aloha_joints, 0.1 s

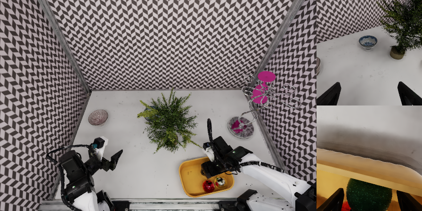R joints 30 68 34 -46 -8 10, 165 -183 37, 9 22 -97, 36 -92 -17, 79. L joints 33 28 25 -33 60 32, 217 270 194, 81 -50 -31, -53 -85 0, 86. Camera -95 52 881, 62 2 -78, 0 -100 -2
[0.575, 0.490, 0.439, -0.570, 1.046, 0.561, 0.92, 0.525, 1.179, 0.600, -0.795, -0.136, 0.169, 0.85]

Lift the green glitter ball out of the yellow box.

[0.575, 0.490, 0.439, -0.570, 1.046, 0.561, 0.90, 0.535, 1.215, 0.582, -0.707, -0.126, 0.178, 0.86]
